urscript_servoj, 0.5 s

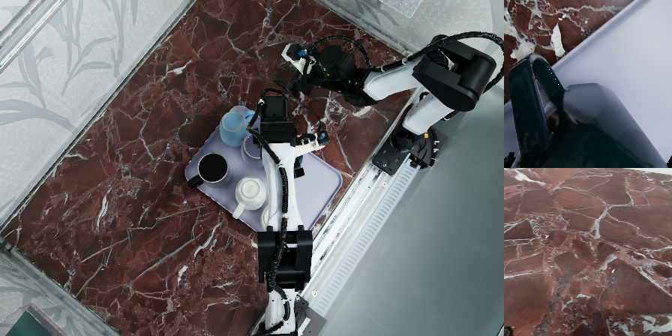R joints 5 89 22 40 -1 -6, 379 -277 66, 88 7 -47, 13 -99 9, 94. L joints -52 125 106 -68 15 74, 229 -65 74, -18 -18 -97, -79 62 3, 93. Camera 167 168 1040, 12 -16 -98, -81 -58 -1
servoj([0.0814, 1.5608, 0.3772, 0.7000, -0.0110, -0.1065]) # right
rq_move(0) # right
servoj([-0.9076, 2.1760, 1.8416, -1.1821, 0.2558, 1.2984]) # left
rq_move(2) # left

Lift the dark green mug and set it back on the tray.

servoj([-0.9085, 2.1647, 1.8442, -1.1799, 0.2483, 1.2978]) # left
rq_move(10) # left
